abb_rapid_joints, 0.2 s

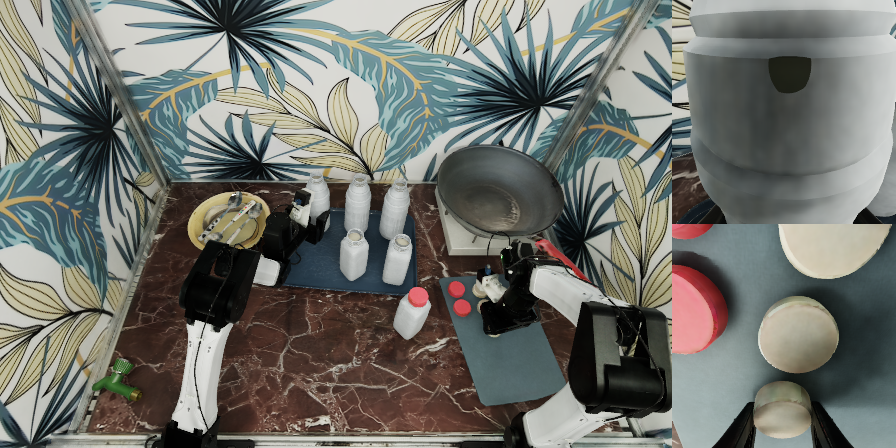R joints -5 94 54 -49 0 -21, 266 -329 24, -1 0 -100, 27 -96 -1, 38. L joints -17 134 72 55 12 2, 570 97 87, 87 -48 -12, -49 -87 0, 59. Camera -97 51 884, 61 -1 -79, 0 -100 1
T_ROB_R: MoveAbsJ [-5.4,93.9,54.4,-49.3,-0.2,-20.9], vmax, fine, tool0;
T_ROB_R: g_MoveTo 38.2;
T_ROB_L: MoveAbsJ [-17.4,134.0,72.4,55.4,12.3,2.3], vmax, fine, tool0;
T_ROB_L: g_MoveTo 58.5;

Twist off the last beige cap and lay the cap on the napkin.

T_ROB_R: g_MoveTo 0.0;
T_ROB_L: MoveAbsJ [-17.4,135.6,73.9,55.4,11.3,2.2], vmax, fine, tool0;
T_ROB_L: g_MoveTo 17.9;
